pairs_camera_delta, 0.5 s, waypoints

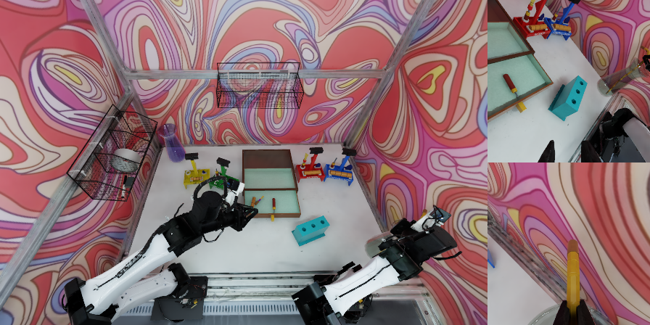R 570 204 657, 70 -25 67, 67 56 -49, 8. L 28 160 665, 82 -7 57, 58 7 -81, 19. Camera 885, -1 -64 -77

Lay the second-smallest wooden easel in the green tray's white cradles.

R: position x=+1 y=-1 z=-1 rotation rx=+0.0 ry=-0.1 rz=+0.1 grip=+29 | L: rotation rx=+0.0 ry=-0.1 rz=+0.1 grip=+1
